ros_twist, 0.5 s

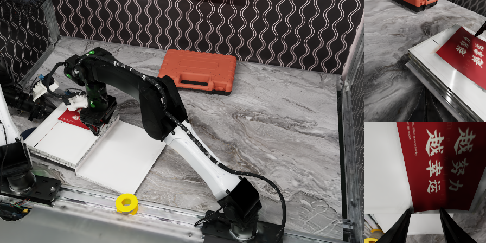R 226 160 70, 2 7 -100, 99 -15 1, 54. L 293 344 24, 33 -76 -57, -84 -51 20, 0. Camera -569 -286 938, 70 17 -70, 23 -97 0

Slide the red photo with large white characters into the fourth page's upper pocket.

right_twist: {linear: {x: 0.001, y: 0.005, z: 0.001}, angular: {x: 0.01, y: 0.01, z: 0.18}}
right_gripper: {position: 0.054}
left_twist: {linear: {x: 0.000, y: 0.000, z: 0.000}, angular: {x: 0.00, y: 0.00, z: 0.00}}
left_gripper: {position: 0.000}
